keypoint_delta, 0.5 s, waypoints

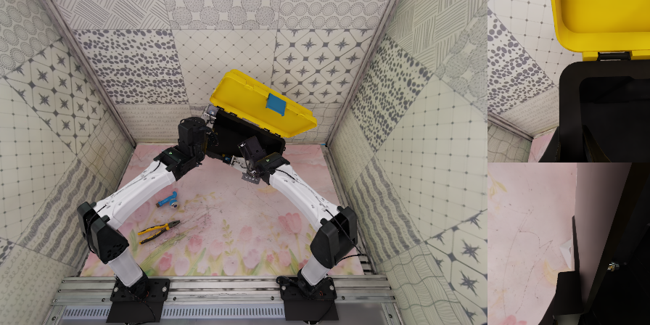R 29 647 499, -12 79 61, 33 -55 77, 17. L -151 485 587, -4 17 98, 86 50 -5, 19. Camera 884, 0 77 63, 100 0 0

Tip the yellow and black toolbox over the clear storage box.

R499479524500469542491484512 L502468513495458505529476502
